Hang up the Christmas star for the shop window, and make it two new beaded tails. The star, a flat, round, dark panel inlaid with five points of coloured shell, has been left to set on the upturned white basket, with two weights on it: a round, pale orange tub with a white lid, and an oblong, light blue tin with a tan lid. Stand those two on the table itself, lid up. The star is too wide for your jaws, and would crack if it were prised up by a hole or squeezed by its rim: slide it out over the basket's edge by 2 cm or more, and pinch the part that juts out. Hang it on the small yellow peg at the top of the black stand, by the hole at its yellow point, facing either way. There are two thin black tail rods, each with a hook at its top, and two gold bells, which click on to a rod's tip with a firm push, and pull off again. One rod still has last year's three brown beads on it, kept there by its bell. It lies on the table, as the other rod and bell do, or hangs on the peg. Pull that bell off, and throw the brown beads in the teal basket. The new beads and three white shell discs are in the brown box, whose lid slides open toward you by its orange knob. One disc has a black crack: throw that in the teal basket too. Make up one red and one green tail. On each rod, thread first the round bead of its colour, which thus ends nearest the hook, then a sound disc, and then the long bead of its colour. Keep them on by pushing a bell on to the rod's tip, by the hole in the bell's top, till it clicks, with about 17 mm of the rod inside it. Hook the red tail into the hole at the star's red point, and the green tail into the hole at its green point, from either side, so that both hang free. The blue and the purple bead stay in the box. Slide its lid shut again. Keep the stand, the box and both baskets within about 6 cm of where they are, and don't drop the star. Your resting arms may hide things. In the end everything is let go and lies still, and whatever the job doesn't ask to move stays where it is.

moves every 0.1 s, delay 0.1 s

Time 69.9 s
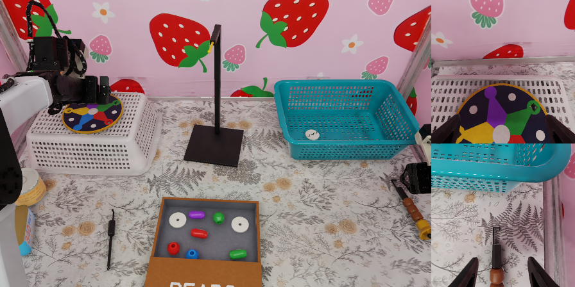C546 R621665377499581559600497506058 L421640431504564577600500495094

R494509495498499502500
R496504498
hold
hold
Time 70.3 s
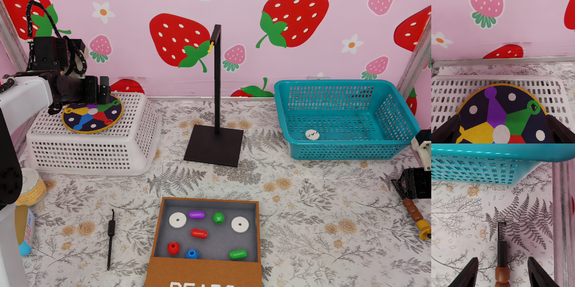C546 R619668375496582557600500506058 L421640431504564577600500495094

hold
R499507503500498500476
R497515504500497500476
R497514504500497500487
R497515504
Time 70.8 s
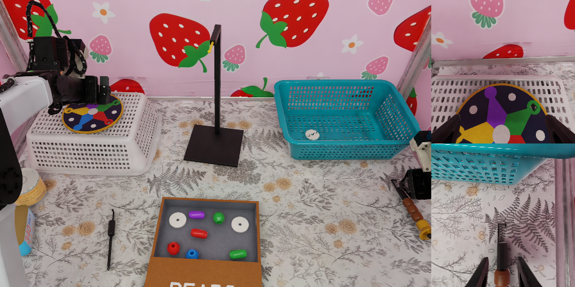C546 R619670375495582557600500508035 L421640431504564577600500495094

R499510505
R500509505
R500510504
R500509503
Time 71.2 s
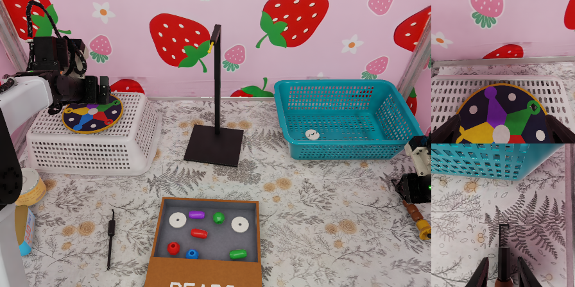C546 R619674376495582557600500509035 L421640431504564577600500495094

R500509503
R500506502
R499506502
R499507502
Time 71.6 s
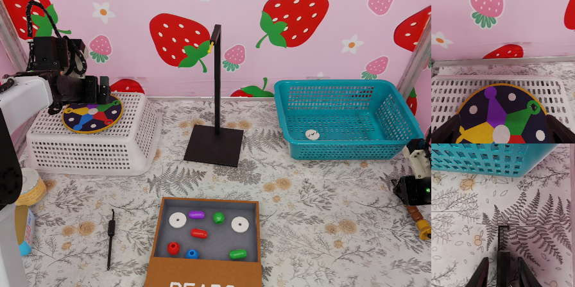C546 R619677377495582557600500509035 L421640431504564577600500495094

R499507501
R499506500
R500503500
hold
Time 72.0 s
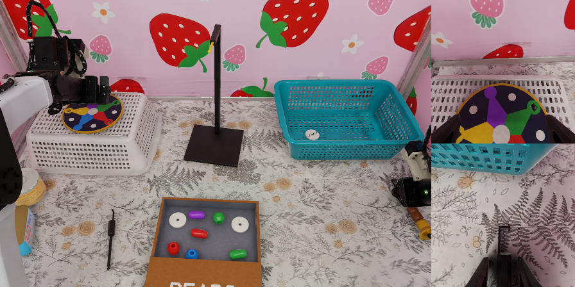C546 R619679377495582557600500509035 L421640431504564577600500495094

hold
hold
hold
R499501500500500501466
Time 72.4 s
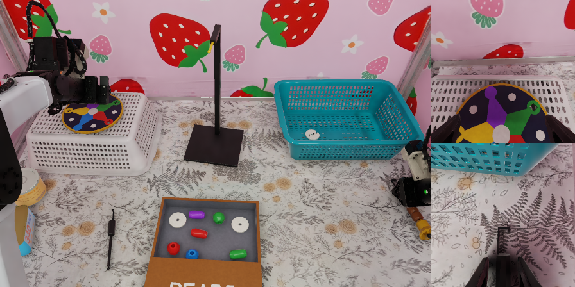C546 R619678377495582558600500509035 L421640431504564577600500495094

R499501500500500501466
R499500500500500500486
R500500500500500500487
R500500500500500500487
hold
R500494498
R501488496
R496486489
R490484482
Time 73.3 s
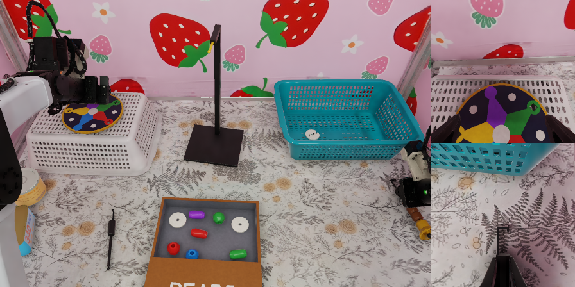C546 R618679377494582557600500510015 L421640431504564577600500495094

R483484475
R483485474
R487486482
R490488486
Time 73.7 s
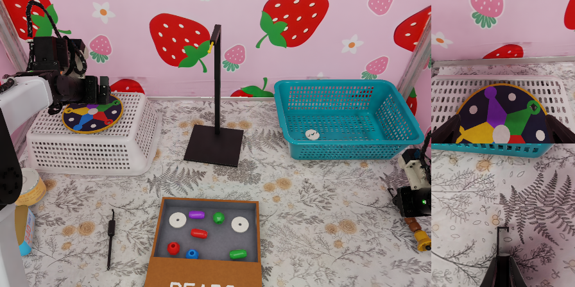C546 R613678369493583556599502510015 L421640431504564577600500495094

R493489490
R493489490502502499490
R496488494503502498490
R499489498503502498490
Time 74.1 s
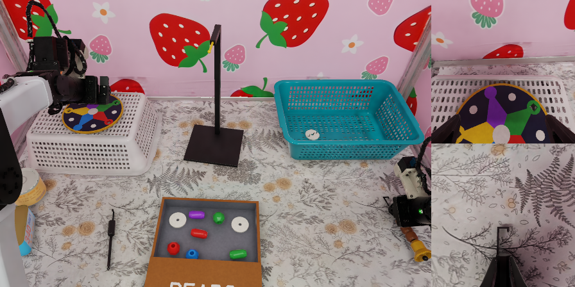C546 R609678363492583555599503511014 L421640431504564577600500495094

R501493499503502498490
R502494501503502498490
R503496502503502498490
R503497503503502498490
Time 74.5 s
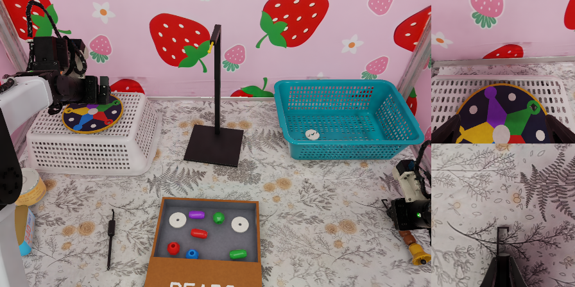C546 R608679362492583555599502511014 L421640431504564577600500495094

R503499503502502498490
R503499502
R503499501
R503499501
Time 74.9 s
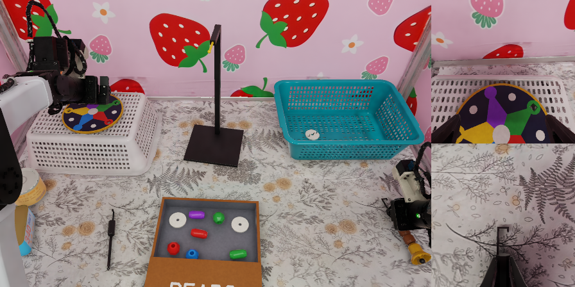C546 R608679363493582557599501511014 L421640431504564577600500495094

R503499501
R503499500
R503499500
R502499500
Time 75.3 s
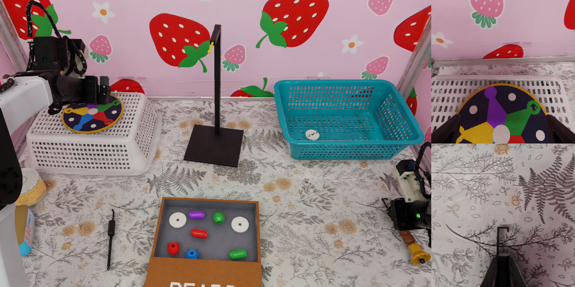C546 R608679363493582557599501510014 L421640431504564577600500495094

R502499500
R502499500
hold
hold
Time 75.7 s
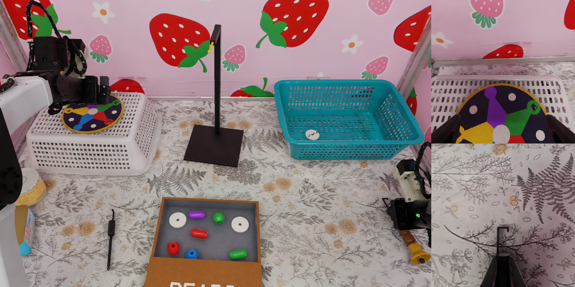C546 R608679363494582557600501509014 L421640431504564577600500495094

R501499500500500499519
R501499500500500499519
R500499500500500500516
hold
hold
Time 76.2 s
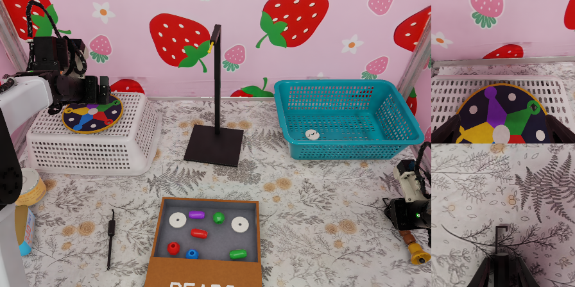C546 R609679363495582557600500509032 L421640431504564577600500495094

hold
R499498499493500500500
R499497499486500499500
R500496499480500498500
R502497497476501498500
R501505489471502499500
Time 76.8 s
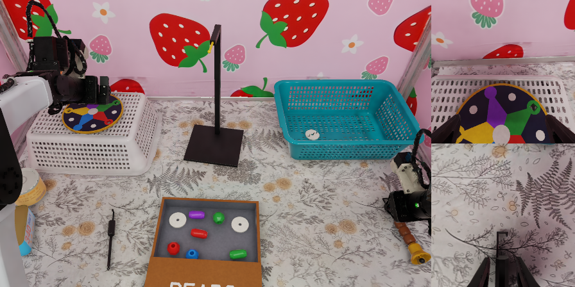C546 R609676365496587549599498510032 L421640431504564577600500495094

R499510482468502499500
R498511480467502499500
R498510479468502498500
R499510479470502498500
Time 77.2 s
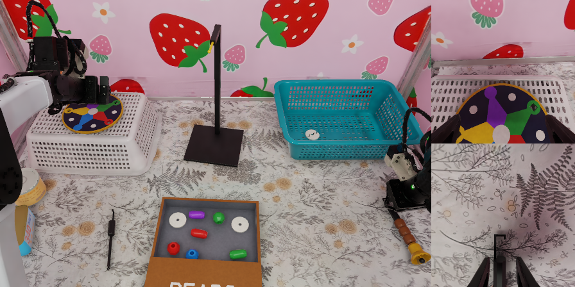C546 R609676366499596527599499510032 L421640431504564577600500495094

R499509479473502499500
R499510480479502499500
R499510482485501500500
R499508485490501500500
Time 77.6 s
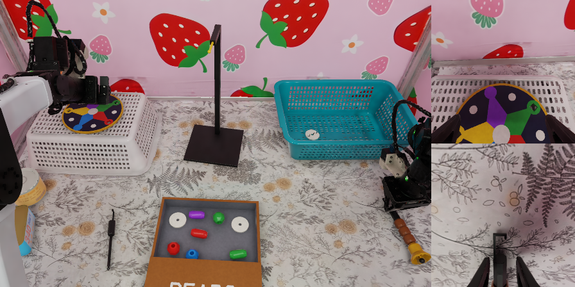C546 R609678364500600508600499509032 L421640431504564577600500495094

R500505489493501501500
R500504492494500501500
R499504492494500501500
R499504492494500501500
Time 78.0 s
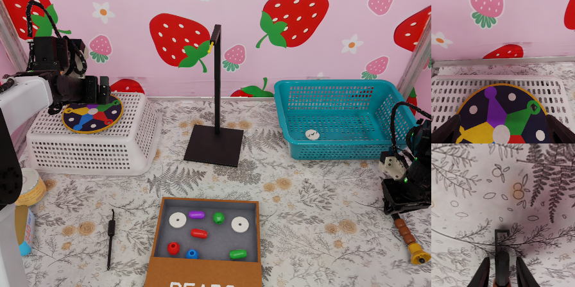C546 R609679362500600505600499509032 L421640431504564577600500495094

R500504493495500501500
R500503494496500500500
R500501497
hold
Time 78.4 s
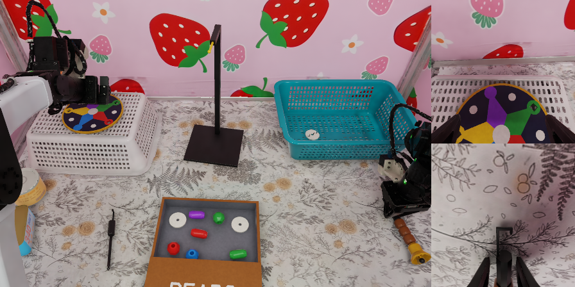C546 R608680361499600501600500509032 L421640431504564577600500495094

hold
hold
hold
R500500500500500500468
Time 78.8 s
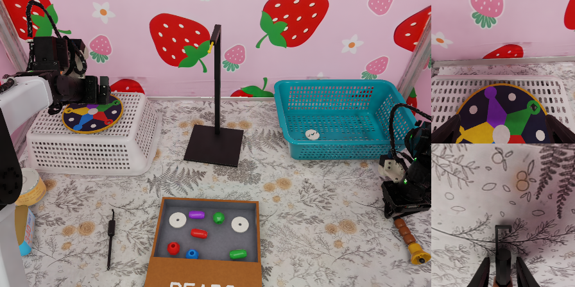C546 R608680360500600500600500509032 L421640431504564577600500495094

R500501500500500500468
R500500500500500500487
R500500501500500500487
R500500501500500500487
R500483500
R499466500
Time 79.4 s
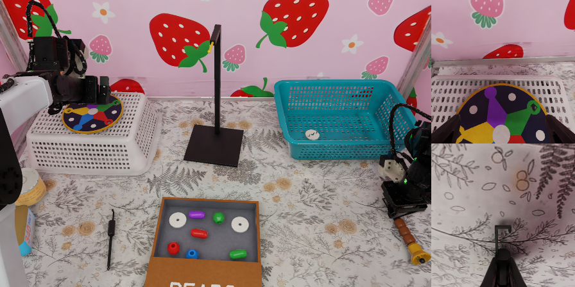C546 R608679360500600500600500509014 L421640431504564577600500495094

R496452500500500502490
R492444499501501503490
R480447496501503507490
R469453493500504510490
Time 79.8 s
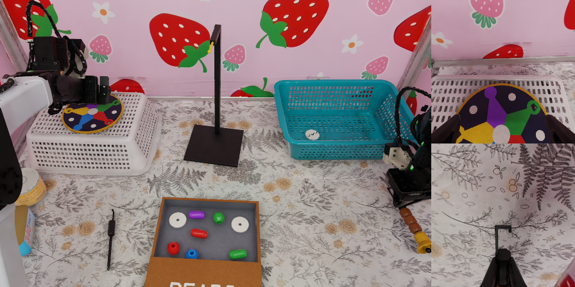C546 R609669362499600499600501508014 L421640431504564577600500495094

R456466493500506515490
R449474494500508519490
R455480495501508518490
R454480498502509518490
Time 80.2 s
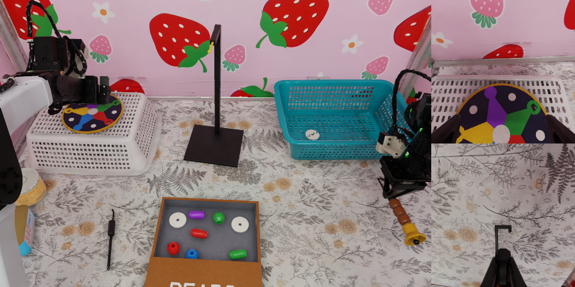C546 R598662362488599498599512504014 L421640431504564577600500495094

R452479500503510519490
R454480501503509518490
R451480500502509520490
R449482499502510521490
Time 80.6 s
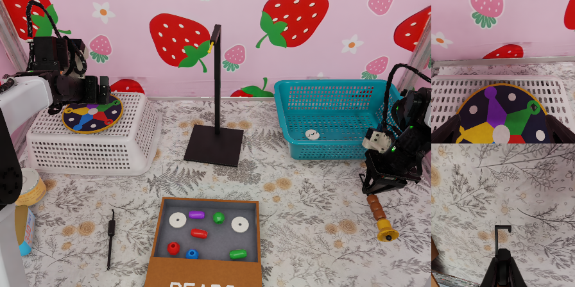C546 R586659364474597500596526496014 L421640431504564577600500495094

R452483497501509520490
R450483497502509521490
R449482500503510522490
R453482501503510521490
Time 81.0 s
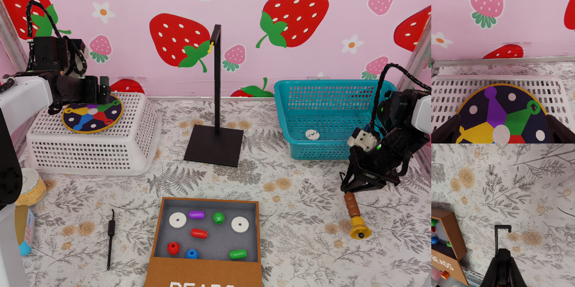C546 R573657363459591501591541488014 L421640431504564577600500495094

R451480503503510522490
R450479505504510522490
R453480504504509521490
R451479504504509522490
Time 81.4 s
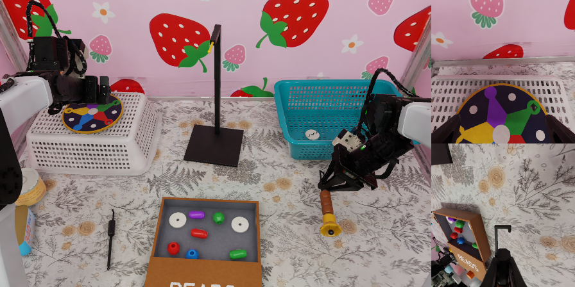C546 R560656364446584505582554480014 L421640431504564577600500495094

R453478506504509522490
R455478506504509522490
R467479506505506518490
R472479506506505516490
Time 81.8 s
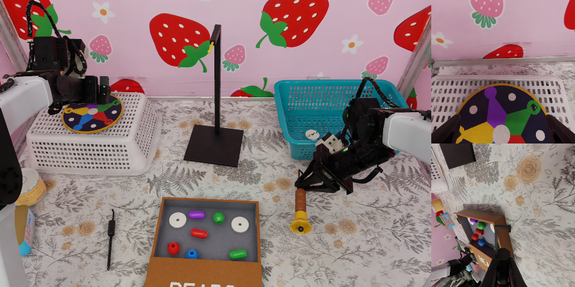C546 R547654364435575509571565473014 L421640431504564577600500495094

R475479506506505515490
R475479504506504514490
R476479503506503513490
R480479504506502512490
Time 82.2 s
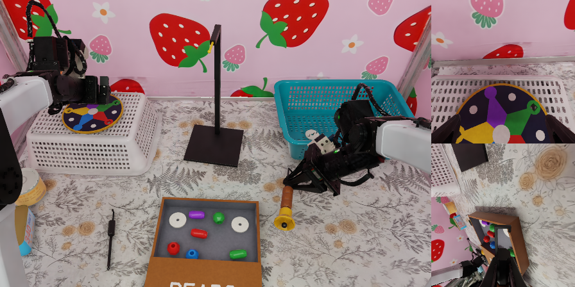C546 R541653365430570513564570468014 L421640431504564577600500495094

R483480503506501511490
R484481503506501511490
R484481501506500511490
R484481501507500511490
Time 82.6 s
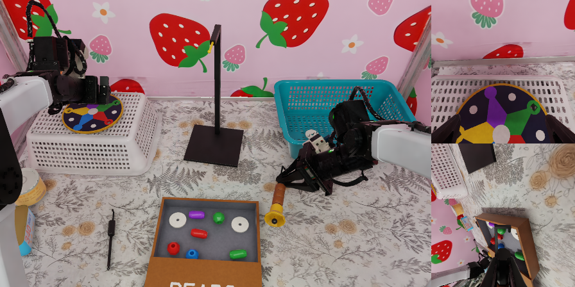C546 R537653366427567515559573466014 L421640431504564577600500495094

R486480501507499510490
R490480501507499508490
R492480501507498507490
R493481500507498507490
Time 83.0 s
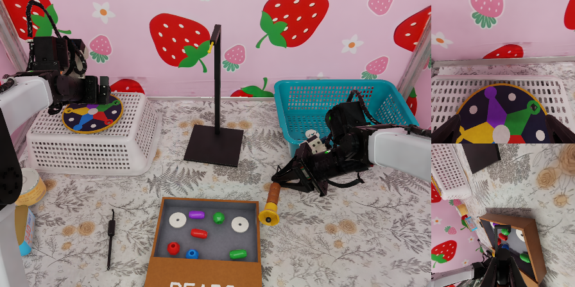C546 R535653366425564516556575465014 L421640431504564577600500495094

R493481499507498506490
R494482499508498506490
R495484499507498505490
R496491500504498504490
